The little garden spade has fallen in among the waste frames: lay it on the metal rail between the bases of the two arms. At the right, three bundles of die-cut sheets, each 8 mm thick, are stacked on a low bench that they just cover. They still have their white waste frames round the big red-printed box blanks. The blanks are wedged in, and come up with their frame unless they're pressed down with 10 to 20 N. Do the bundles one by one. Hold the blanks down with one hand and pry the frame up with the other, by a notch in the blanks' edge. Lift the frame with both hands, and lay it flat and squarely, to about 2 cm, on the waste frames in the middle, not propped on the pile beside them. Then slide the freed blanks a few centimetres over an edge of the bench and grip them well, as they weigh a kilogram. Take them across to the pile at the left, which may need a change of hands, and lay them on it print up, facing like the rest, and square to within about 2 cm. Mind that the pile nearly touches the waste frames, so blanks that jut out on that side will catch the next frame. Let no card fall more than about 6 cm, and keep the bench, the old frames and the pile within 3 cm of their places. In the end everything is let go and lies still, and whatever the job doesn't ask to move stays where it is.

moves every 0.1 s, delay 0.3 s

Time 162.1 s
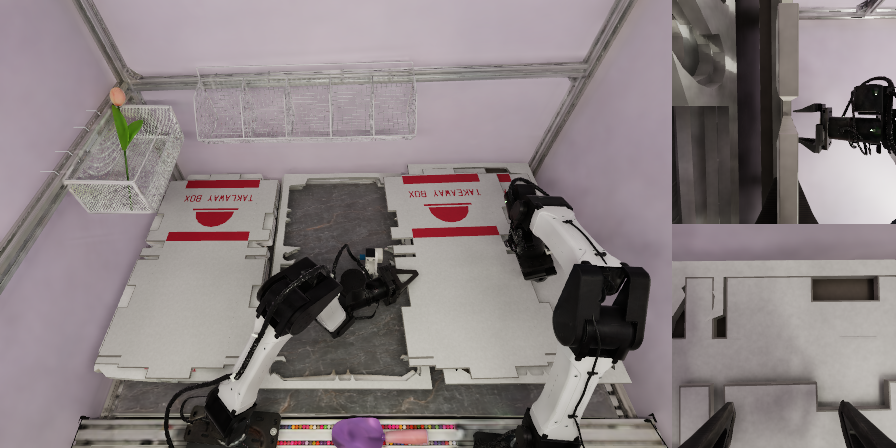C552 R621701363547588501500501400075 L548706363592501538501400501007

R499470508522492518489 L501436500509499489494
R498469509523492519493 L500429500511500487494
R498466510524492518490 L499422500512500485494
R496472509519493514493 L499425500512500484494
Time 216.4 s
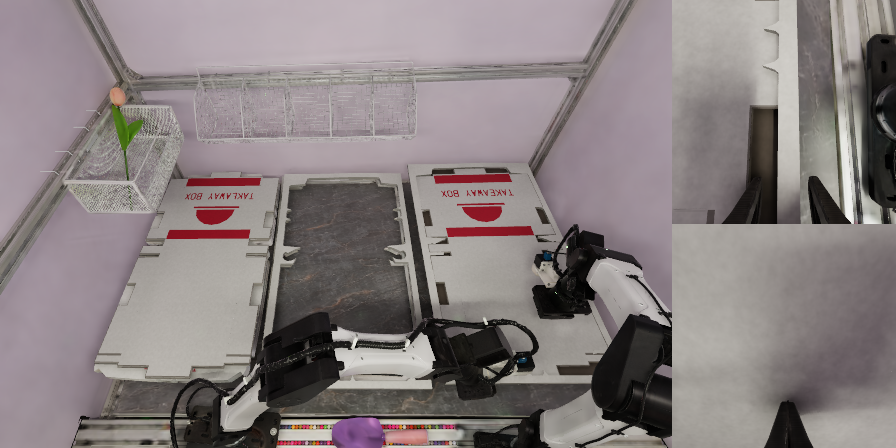C552 R618707334499600505600501500000 L577708299558581501501501400036

R492526478489500504500 L500499500500501500465
R491526478489500504500 L500499500500501500465
R492526478489500504500 L500499500500500500486
R492526478489500504500 L500499502501500500489
R492526478489500504500 L500499502501500500489
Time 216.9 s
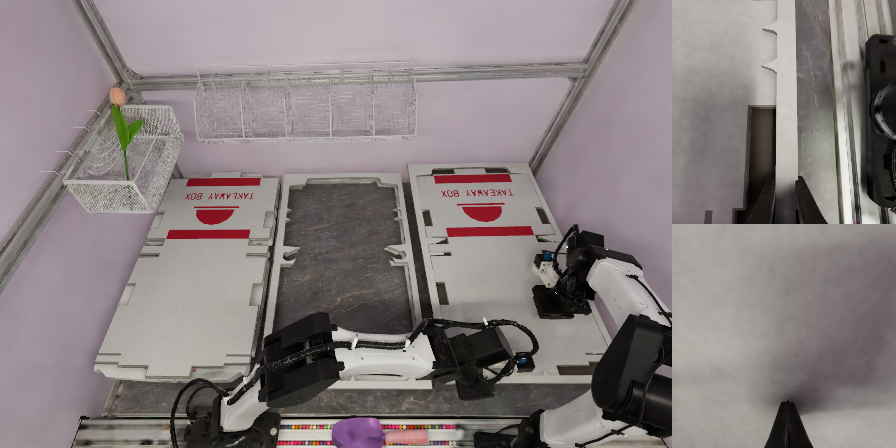C552 R618707334499600505600501500000 L577708299558581500500500400014

R491526478489500504500 L500499501501500500489
R492526478489500504500 L501496501501500499490
R492526478489500504500 L502494501
R492526478489500504500 L504487502501500496490
R491526478489500504500 L506480502501500494490
R492526478489500504500 L509473502501500492490
R492526478489500504500 L511466503502500491490
R492526478489500504500 L513459504502500488490
R491526478489500504500 L515452504502500487490
R492526478489500504500 L518444505503500485490
R492526478489500504500 L520437505503500483490
R492526478489500504500 L522431506503500481490
R492526478489500504500 L522431506503500481490
R492526478489500504500 L522432506503499481490
R492526478489500504500 L522432506503500481490
R491526479489500504500 L522432506503500481490
R491526479489500504500 L522432506503500481490
R492526478489500504500 L522432506503499481490
R492526478489500504500 L523427506503500480490
R492526478489500504500 L523429505503500480490
R492526478489500504500 L523432505503500480490
R492526478489500504500 L521434504503500481490
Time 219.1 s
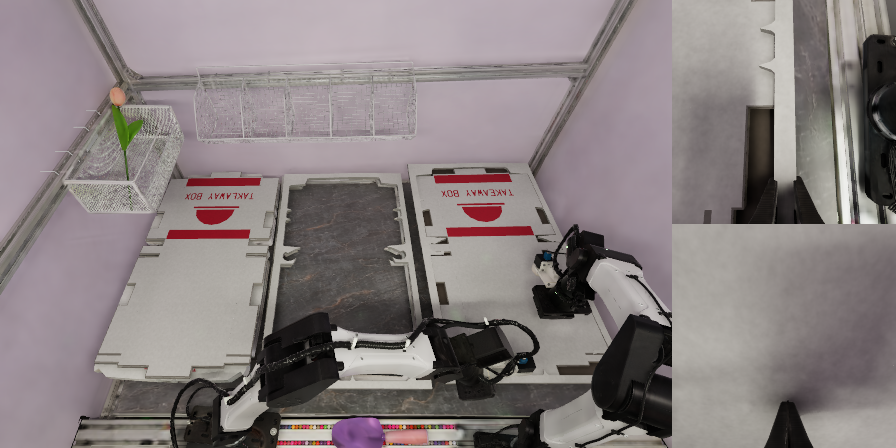C552 R618707334499600505600501500000 L577707299558581500500500400013

R492526478489500504500 L520436504503500482490
R492526478489500505500 L514455503502500487490
R492526478488500504500 L503488503503502497490
R491526478489500504500 L493517503502502506490
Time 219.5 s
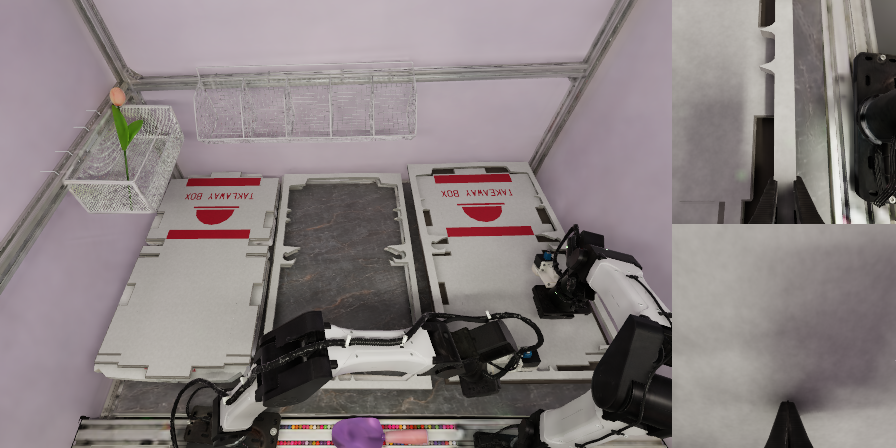C552 R618707334499600505600501500000 L578702299560580499501498400013

R491526478488500504500 L488531502501502511490
R492526478488500504500 L488532502502501512490
R492526478489500504500 L490531504503501511490
R492526478489500504500 L492531505504501510490
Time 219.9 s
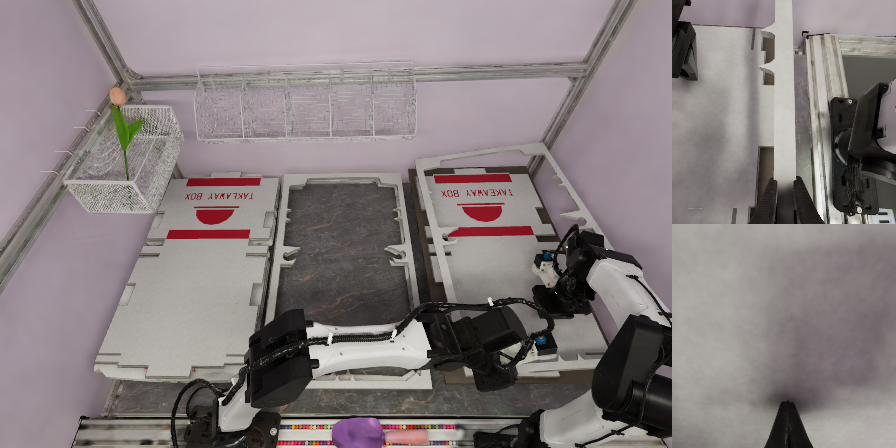C552 R618707334499600505600501500000 L582686298571570497501494400013

R492526478489500505500 L491535505503502511490
R492526478489500504500 L491537505503502511490
R492526478488500504500 L490538505503502512490
R492526478488500504500 L490541505502501512490
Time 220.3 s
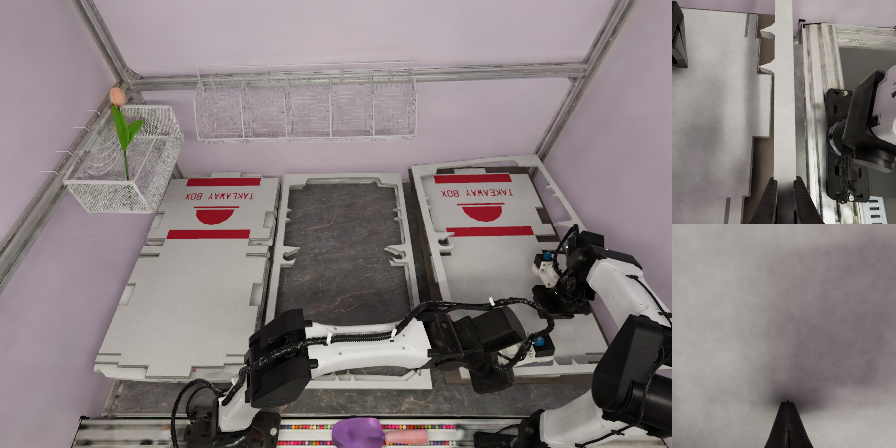C552 R618707334499600505600501500000 L580687297568574494501491400013

R492526478488500504500 L491541505502501512490
R492526478489500504500 L491540506502501511490
R492526478489500504500 L492539506502501511490
R492526478489500505500 L492539506502501510490
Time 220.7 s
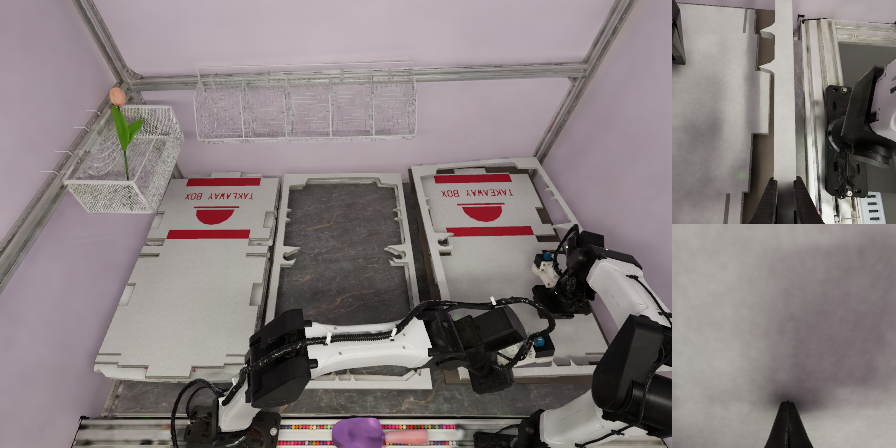C552 R618707334499600505600501500000 L579687297566575493500491400013

R492526478489500504500 L492539506502501510490
R492526478488500504500 L492539506502501510490
R491526478488500504500 L492535505502501509490
R492526478489500504500 L492527503501500507490
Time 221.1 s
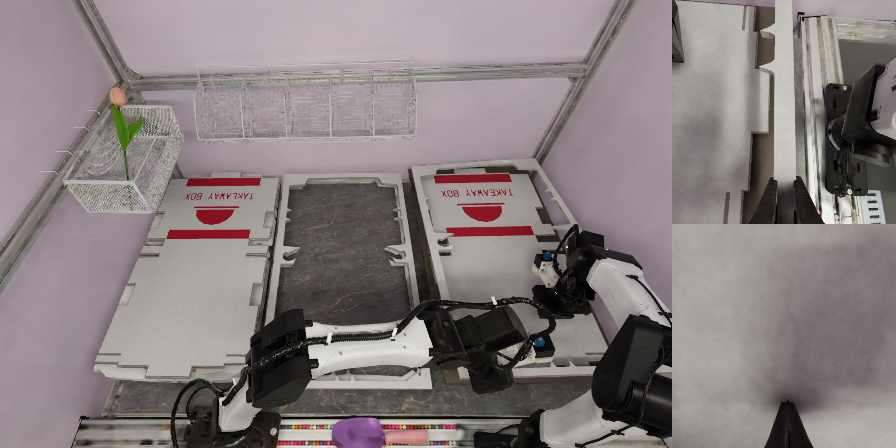C552 R618707334499600505600501500000 L579687297565575493500491400013

R492526478489500504500 L493516501500500505490
R492526478489500504500 L494509500499499503490
R492526478489500504500 L496506499498499502490
R492526478488500504500 L496506499
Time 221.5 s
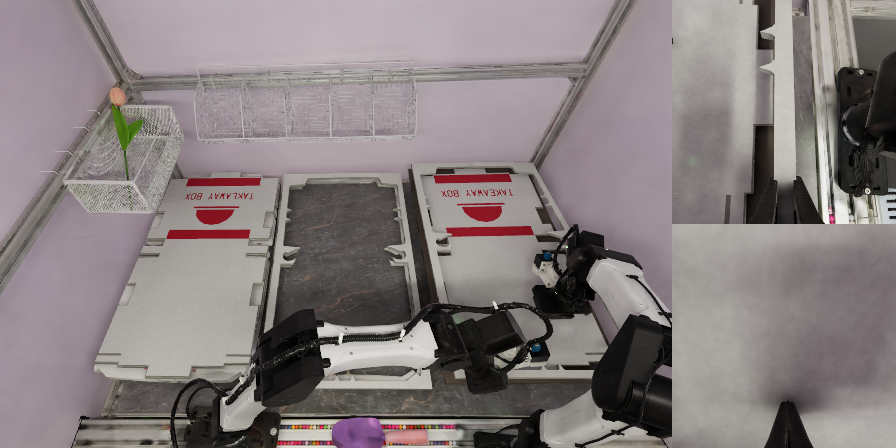C552 R618707334499600505600501500000 L578695298561579495499495400013

R492526478488500505500 L497504499
R492526478489500505500 L498503499
R492526478489500504500 L498502499
R491526478488500504500 L498502499
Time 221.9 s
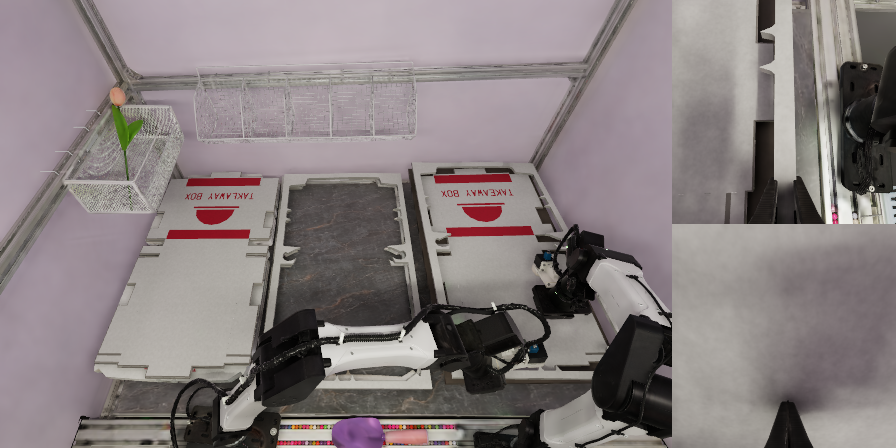C552 R618707334499600505600501500000 L578696298560580496499495400013

R491526478488500504500 L498502499
R492526478488500504500 L498501499
R492526478489500504500 L498501499
R492526478489500504500 L498501499
R492526478489500504500 L498501499
R492526478489500504500
R492526478488500504500
R493518481490500504514
R494510484492500503512
R497493491496500502520
R501475499500500500510
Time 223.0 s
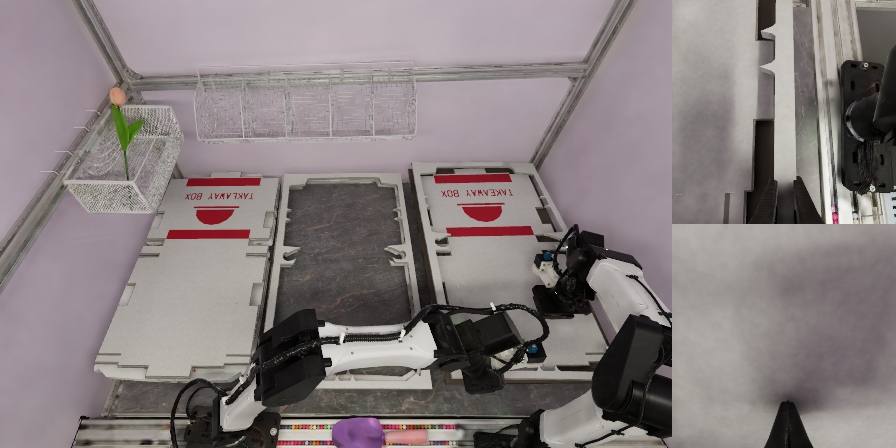C552 R618707334499600505600501500001 L578696299560580495499495400013

R511465512503500499515
R519461524506500498510
R526476526504500500514
R527493523501499502510
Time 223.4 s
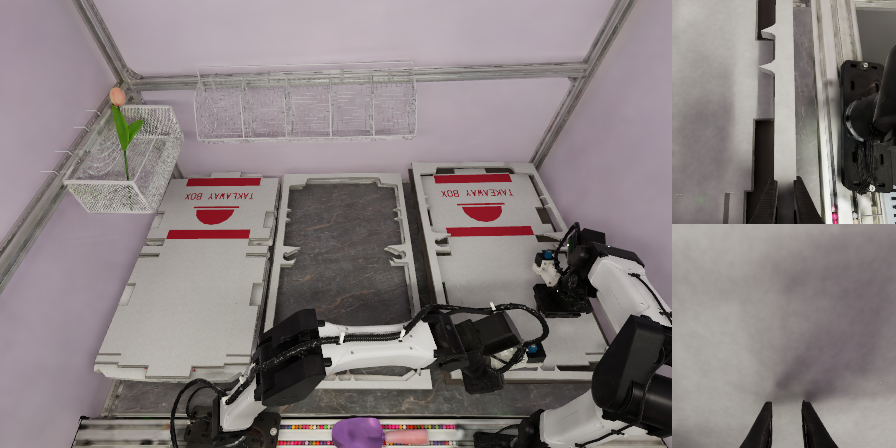C552 R618703335499600505600501500024 L578696299560580495499494400013

R526504521499498503505
R525505522500498503510
R525501526501498503509
R526500528502498503505
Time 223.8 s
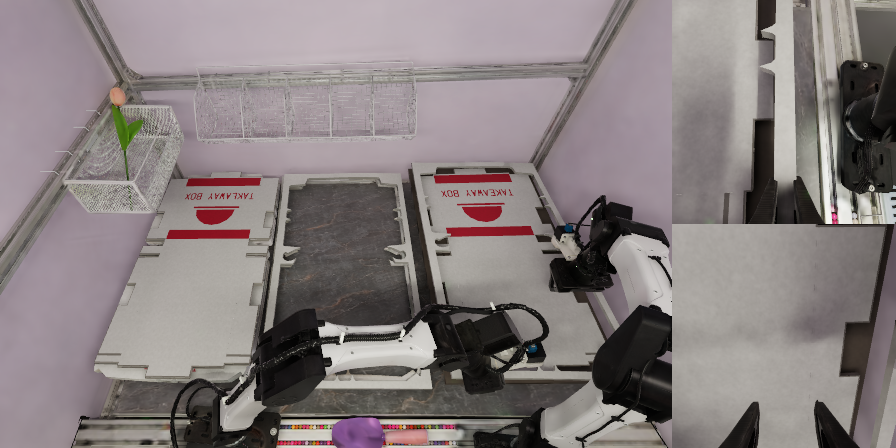C552 R628694346503599513600497498040 L578696299560580495499494400013

R516502518501498503500
R515504517501498503506
R516504517501498504506
R521502523502498503500
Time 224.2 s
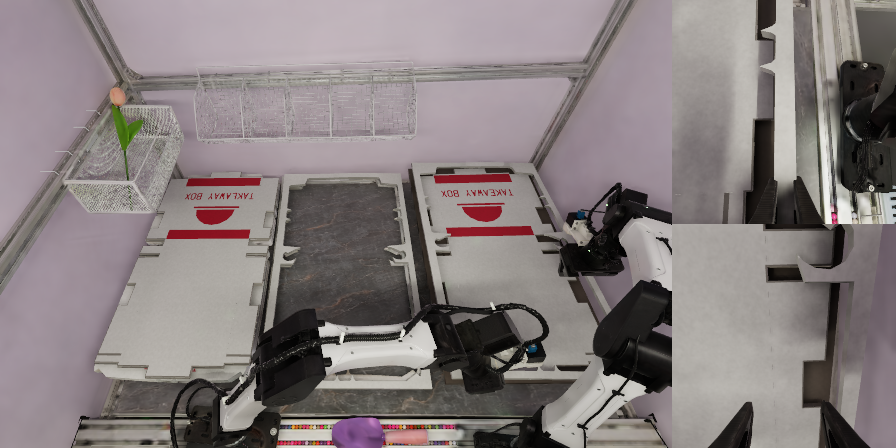C552 R638694356503599516600497498049 L578696298560580495499494400013

R516504516501498503500
R510508511500498503500
R506510508499498504500
R507510509499498504500
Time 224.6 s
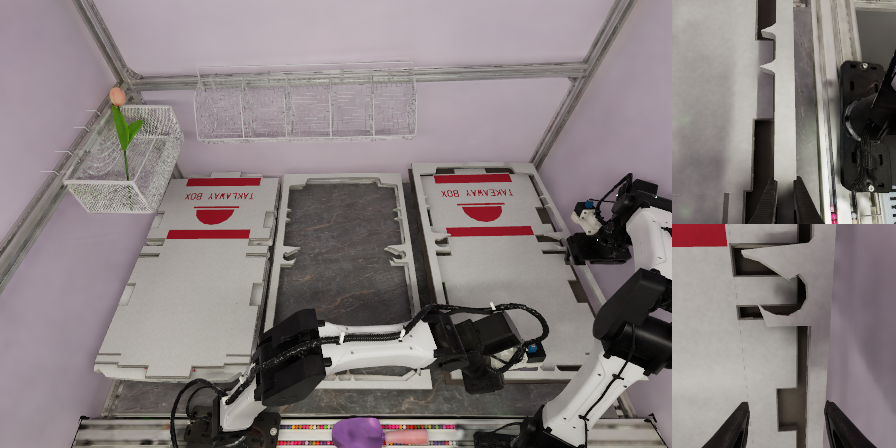C552 R645694363503598519600497498054 L578696298560580495499494400013

R506510506499499504500
R502512501499499504500
R498512498499499503500
R497513498499499503500
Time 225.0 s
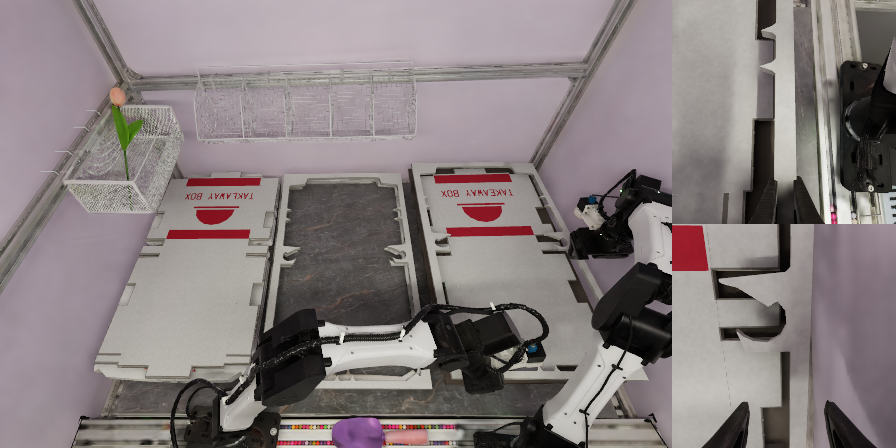C552 R649696367503598520600497499054 L578696298560580495499494400013

R497516498499499503500
R497515498499499503500
R497516498499499503500
R497516498500499503500
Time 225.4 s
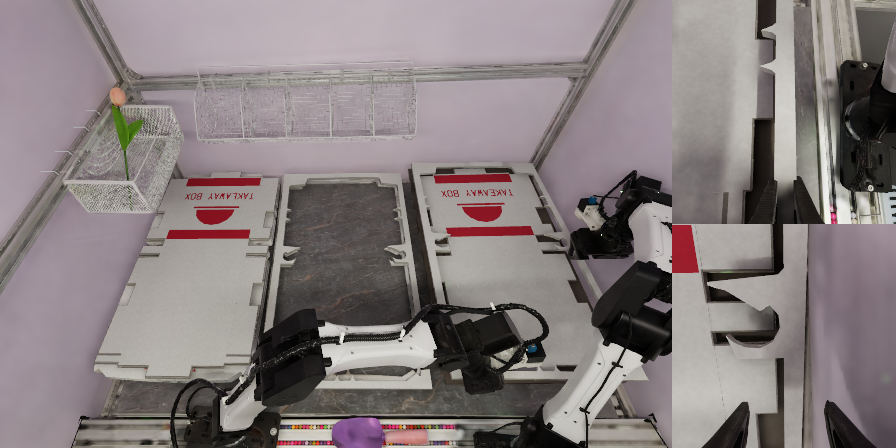C552 R650697368503598519600498499054 L577697298559580495499494400013

R496515498499499503500
R497511498499499503500
R497507499
R497507499
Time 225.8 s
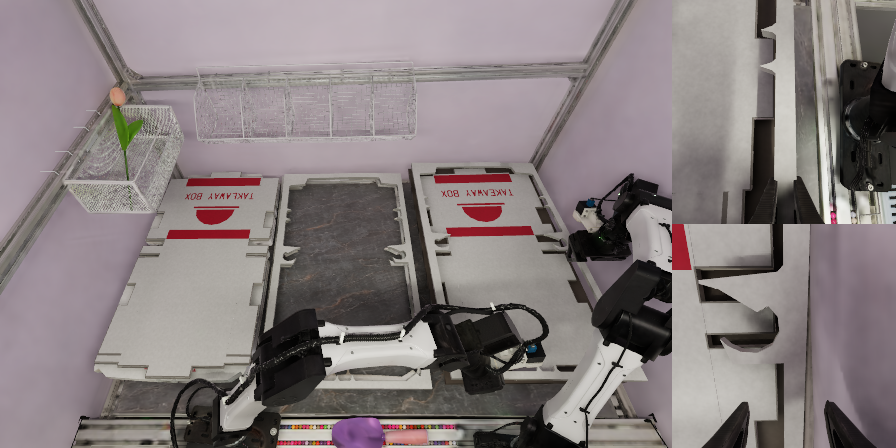C552 R650700368502598519600498499054 L577697298559580494499494400013

R497507499
R497507499
R498507499
R498507498
R499506498
R499504498
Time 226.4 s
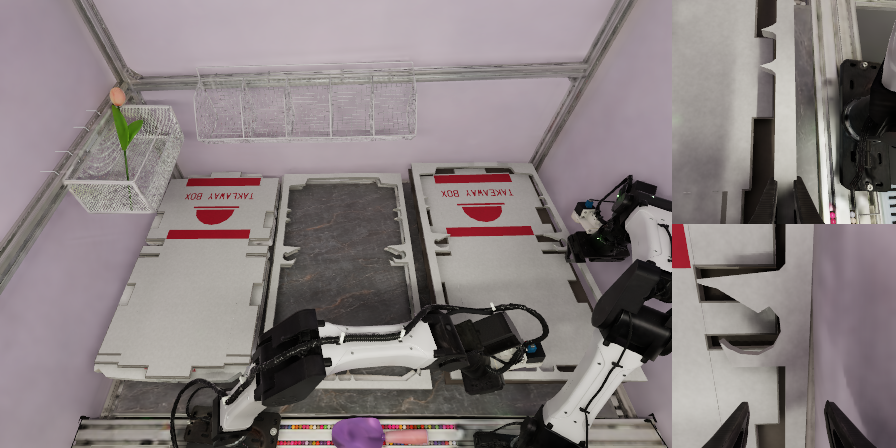C552 R650701368501598519600499500054 L577697298559581494500493400013

hold
hold
hold
hold
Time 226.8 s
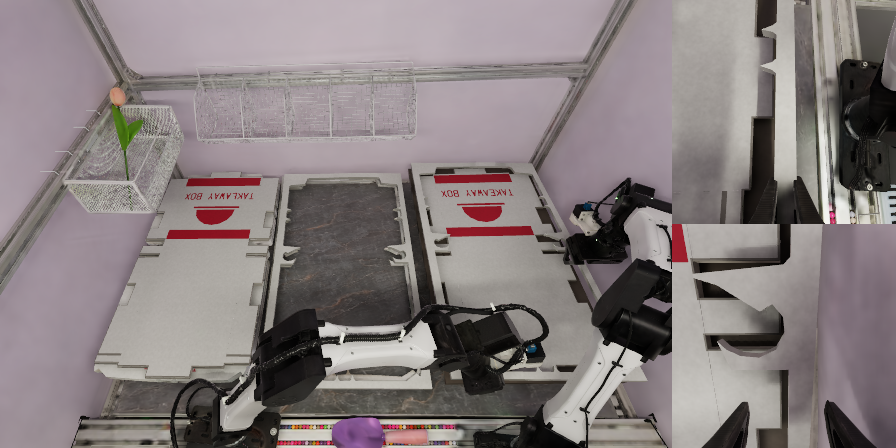C552 R649702367500598518600500500054 L577697298559581494500493400013

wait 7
L501498501
L501499501
L501498500
L501498500
R500499500501500500460 L501498501
R500499500501500500460 L501498501
R500499500500500500464 L501499500
R496498499500499501485 L502498501
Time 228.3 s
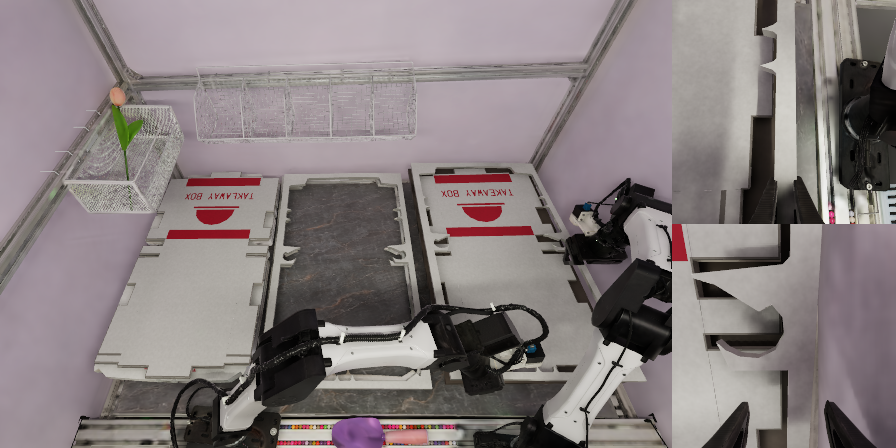C552 R649703367499598518600501500045 L577697298559581494500493400013

R496497499500499501488 L502498501
R497497499500500501488 L502498501
R497497499500500501488 L502498501
R497496500501500502490 L502498501503501500490
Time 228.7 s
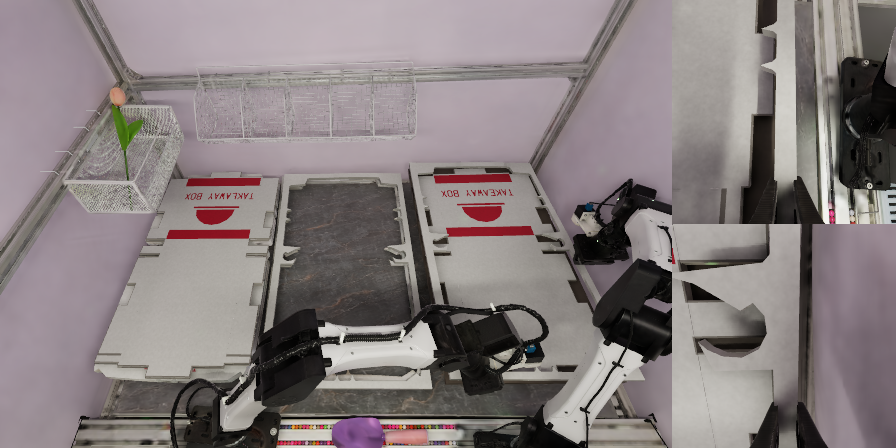C552 R651703367501598519600499499013 L577697298558581495501493400013

R497495501503500502490 L502499502504501500490
R496491503506500504490 L501500504507501502490
R494488506509499505490 L500501506510501503490
R494482508511499505490 L501498506512501504490
R496476508512499504490 L503496507513501503490
R495470506511500503490 L502491506512501502490
R495467504510500501490 L500490505511502501490
R482470502508500500490 L486490504509502500490
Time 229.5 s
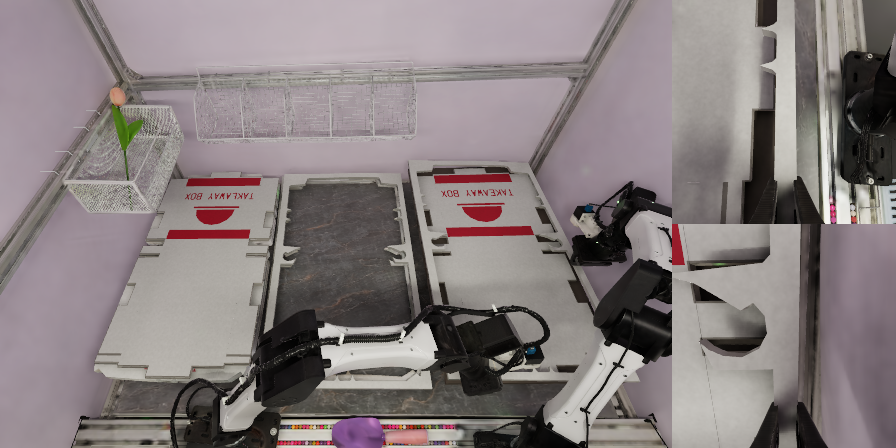C552 R649704368496598521600504500013 L575697298556583497501495400013

R468473500507501500490 L472491503508502500490
R458477501506501500490 L459493504507502501490
R453480505506501499490 L456496507507501502490
R458484507506501498490 L461500509507501502490
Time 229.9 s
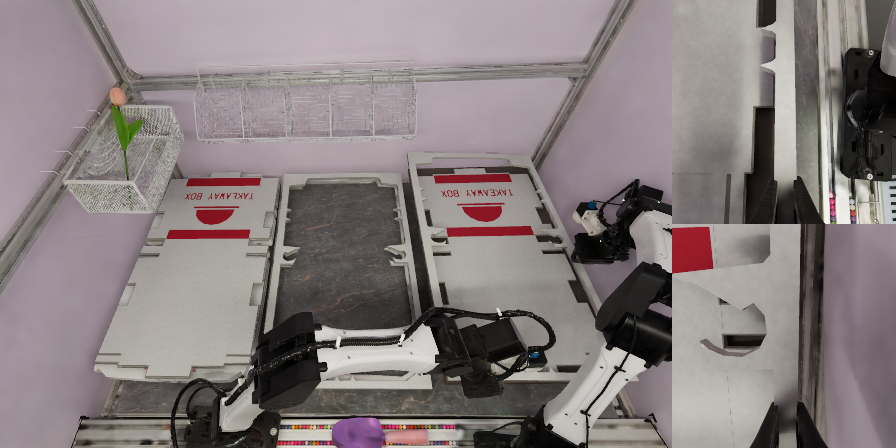C552 R647700367494597525600506500012 L573695297554584500501499400013

R460487507506501498490 L462504509507502502490
R461486507506502497490 L461505511507502502490
R463485507506502496490 L462504511507502502490
R462484507506502496490 L461504511507502503490
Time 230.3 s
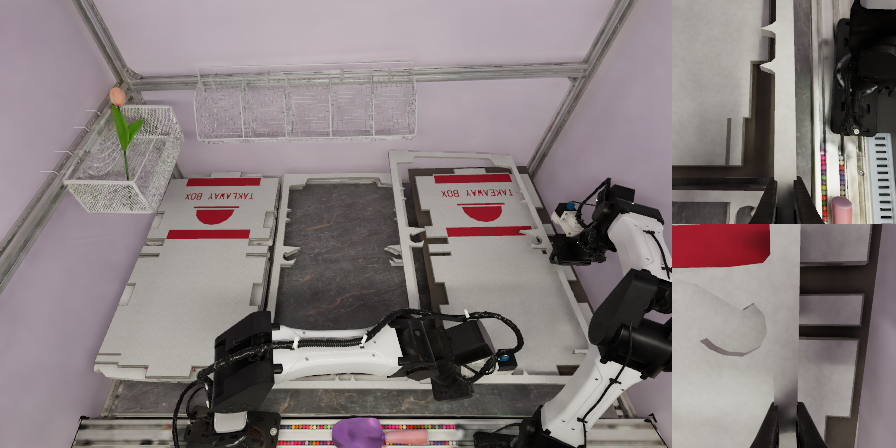C552 R631698366492596525600508501012 L558692295553585500501499400013

R462485506505502496490 L460504511506502503490
R463486506505502496490 L461505511506502504490
R461486506505502496490 L459505510506502504490
R460486505506502496490 L458506510506502504490
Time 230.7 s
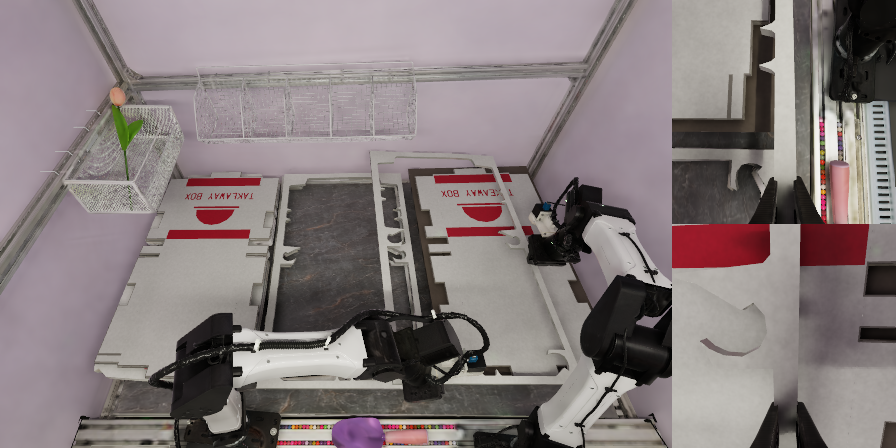C552 R619698366491596526600509501012 L547692295552586500501500400013

R461486506506502496490 L459506510506502504490
R460486506506502496490 L458506510506502505490
R460486506506502496490 L458506510506502505490
R461487505506502496490 L459507510506502505490
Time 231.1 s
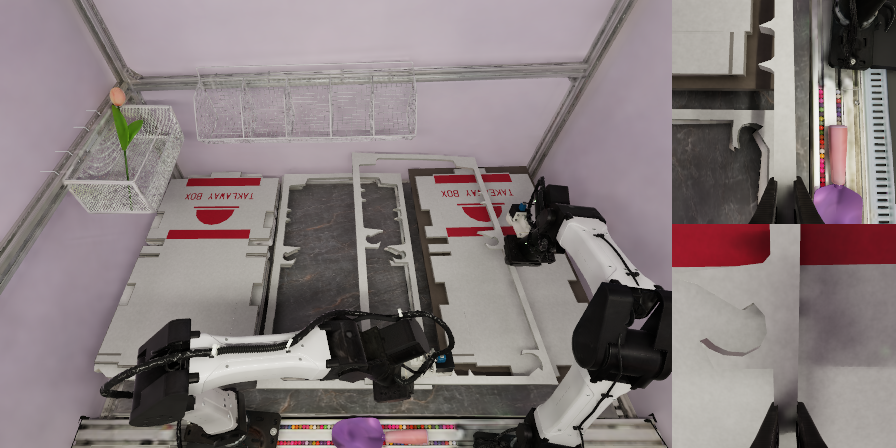C552 R605699366492596525600508501012 L533692295550586500501500400013

R460487505506502496490 L458507510506502506490
R459487505506502496490 L457507510506502506490
R460487505506502496490 L458508510506502506490
R459487505506502496490 L457507509506502506490
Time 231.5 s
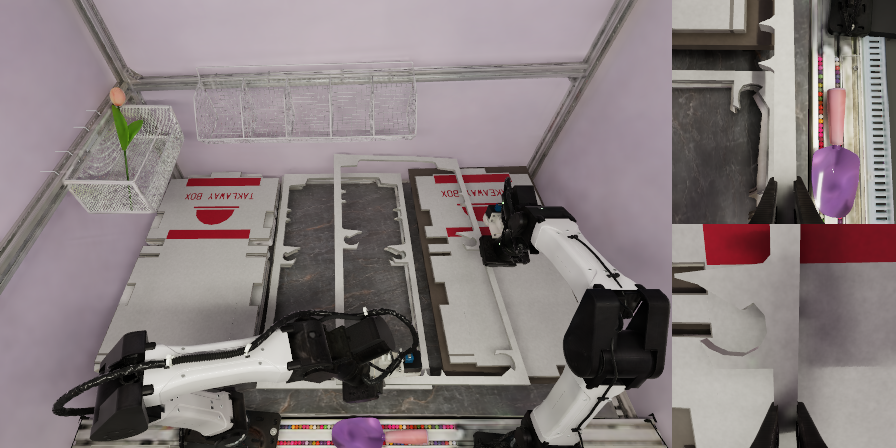C552 R591699366492597524600508501012 L519691295549587500501499400013

R458487506506502496490 L457507510506502506490
R459487507506502496490 L458507510506502506490
R457487509506502496490 L457508510506502506490
R455490509505501497490 L456508509506501505490
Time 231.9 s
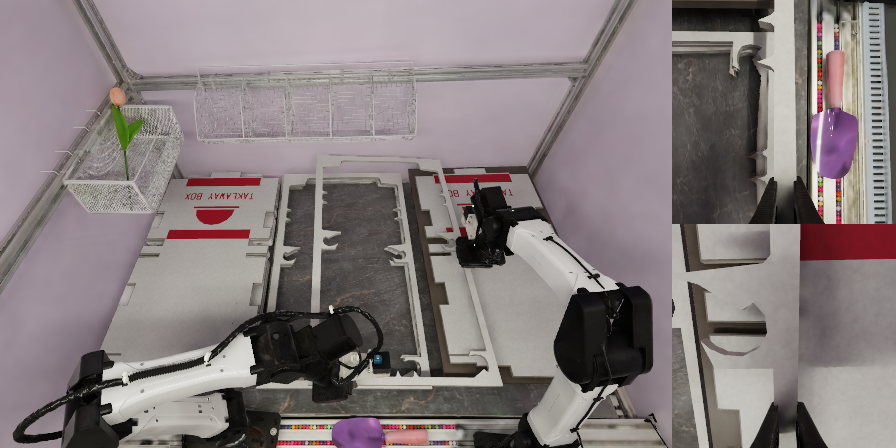C552 R576698365492597525600508501012 L503691295546589500501499400013

R456494508504501497490 L457508508505501505490
R456500506504501497490 L457512507504501505490
R458504506503502497490 L457516508503502505490
R470504506503502497490 L469514508504502504490
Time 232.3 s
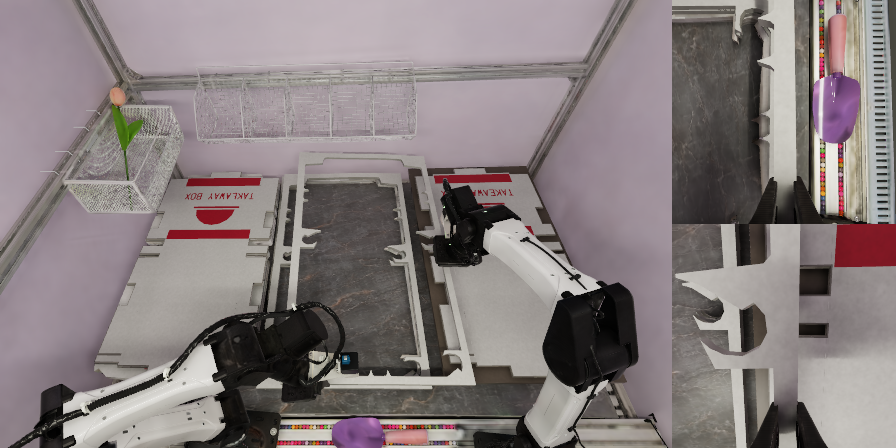C552 R563696366493596527600507501012 L490691295546589501501501400013

R480513507503502497490 L480522508504502504490
R489519506503502496490 L489529509504502503490
R492519507503502496490 L492529510504502503490
R494522507502501497490 L493528510504502504490
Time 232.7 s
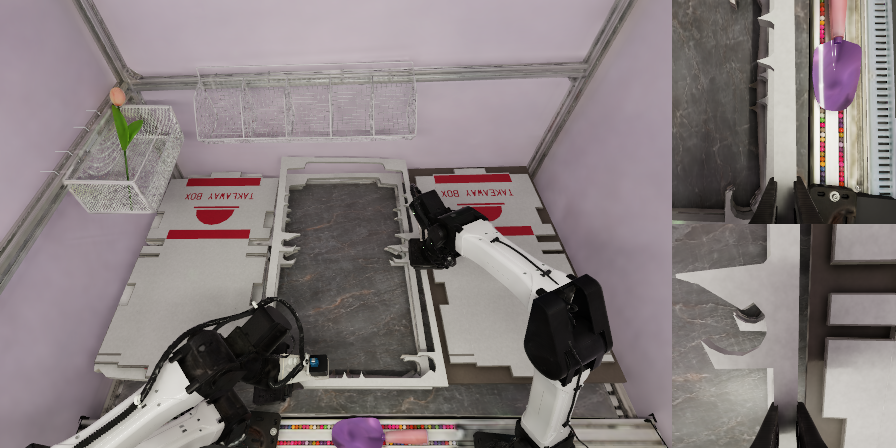C552 R550699365494596526600506501012 L478694295547588501501500400013

R496519508503501498490 L496524510504502504490
R497517508503501498490 L497522511505502503490
R497515508503501498490 L497520511505502503490
R496512509503501498490 L497517512505502503490
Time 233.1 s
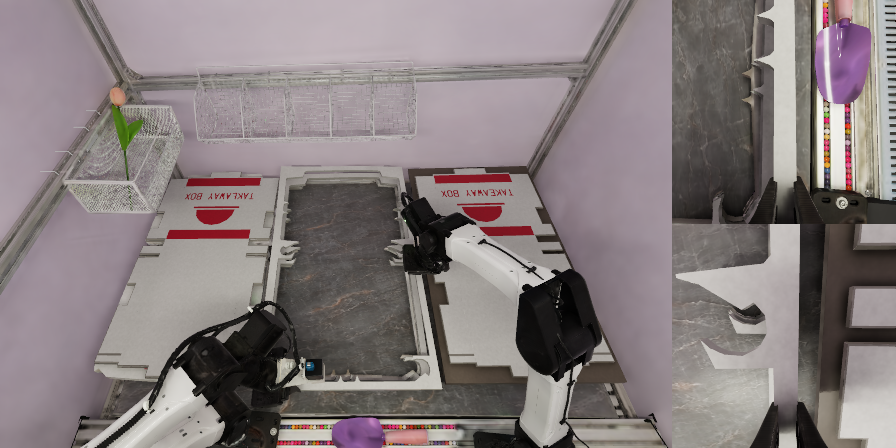C552 R549706365497597525600503501012 L476702295547588499501499400013

R497511509503501498490 L497515512505502503490
R497510509503501498490 L497514512505502503490
R498510508503501498490 L498513512504502503490
R498509508503501498490 L498512512504502503490
